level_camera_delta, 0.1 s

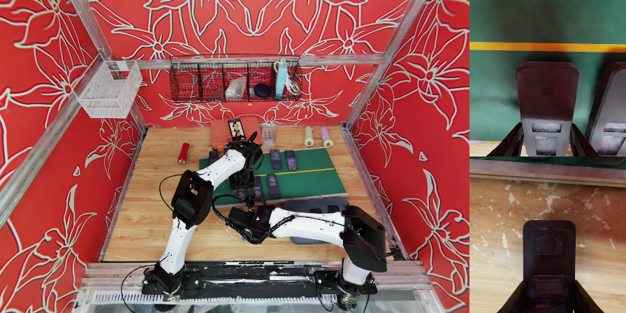R 53 809 270, -3 95 31, 99 -2 15, 47. L 12 810 443, -1 100 -2, 99 2 10, 47. Camera 864, -2 79 61, 100 2 0

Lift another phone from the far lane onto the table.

R495507502504501501456 L502496503501499499456
